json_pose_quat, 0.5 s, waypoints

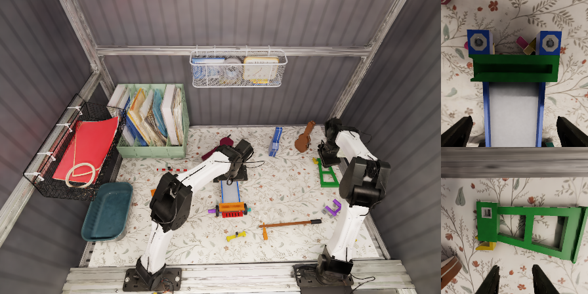R 441 -437 81, 11 -22 -97, -99 -2 -11, 33. L 364 17 97, 28 0 -96, 3 -100 1, 88. Camera -107 67 894, 63 -1 -78, -2 -100 0
{"right": {"position": [0.441, -0.437, 0.081], "rotation": [0.038, 0.706, -0.697, 0.117], "gripper": 0.033}, "left": {"position": [0.364, 0.017, 0.097], "rotation": [0.001, 0.990, 0.016, 0.144], "gripper": 0.088}}

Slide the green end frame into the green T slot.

{"right": {"position": [0.431, -0.452, 0.064], "rotation": [0.093, 0.692, -0.711, 0.089]}, "left": {"position": [0.364, 0.016, 0.097], "gripper": 0.089}}
